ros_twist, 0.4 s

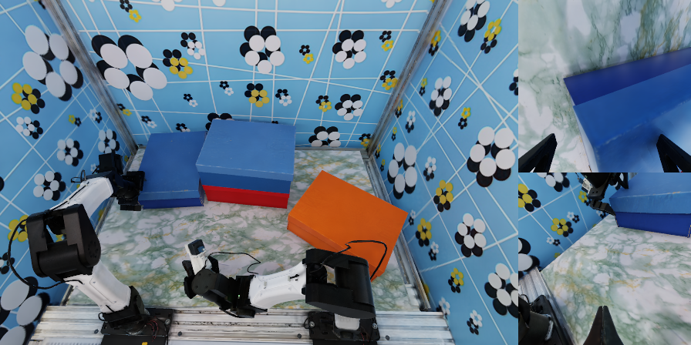R 128 158 142, 54 76 -35, 68 -64 -36, 0. L 406 394 108, 48 -1 -88, 88 0 48, 94. Camera -120 -68 873, 64 2 -77, 2 -100 -1

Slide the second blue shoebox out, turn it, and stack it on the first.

right_twist: {linear: {x: 0.000, y: 0.000, z: 0.000}, angular: {x: 0.00, y: 0.00, z: 0.00}}
right_gripper: {position: 0.000}
left_twist: {linear: {x: -0.013, y: 0.002, z: 0.006}, angular: {x: 0.02, y: -0.07, z: -0.03}}
left_gripper: {position: 0.094}
